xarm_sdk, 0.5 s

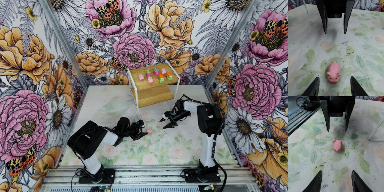R 306 -103 70, -27 83 -49, 95 31 0, 52. L 264 29 63, 28 -86 -42, -95 -31 0, 48. Camera -126 42 893, 64 -1 -77, -1 -100 1
right.set_servo_cartesian([305.7, -102.9, 70.3, -179.8, -60.9, 107.6])
right.set_gripper_position(494)
left.set_servo_cartesian([264.0, 28.8, 63.2, -179.8, -65.0, -72.0])
left.set_gripper_position(451)

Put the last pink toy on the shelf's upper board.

right.set_servo_cartesian([305.6, -102.9, 70.3, -179.6, -61.0, 107.4])
right.set_gripper_position(496)
left.set_servo_cartesian([274.9, 6.3, 31.3, -180.0, -64.8, -75.5])
left.set_gripper_position(458)
